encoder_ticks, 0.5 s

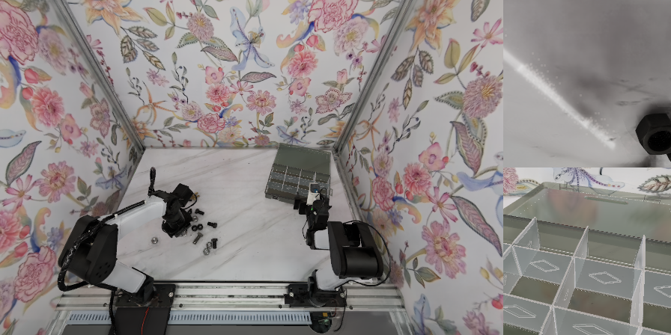R joints -2 88 15 57 3 -3, 370 -321 105, 95 -7 -30, -6 -100 4, 95. L joints -22 88 51 -54 0 -69, 222 212 55, -1 0 -100, 73 -68 -1, 25. Camera -135 -69 899, 64 0 -77, 0 -100 0
2030,3053,2217,2692,2077,2016,95,1795,3050,2632,1436,2052,1264,25

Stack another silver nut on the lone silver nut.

2030,3053,2217,2692,2077,2016,95,2089,2972,2574,1418,2045,2165,14
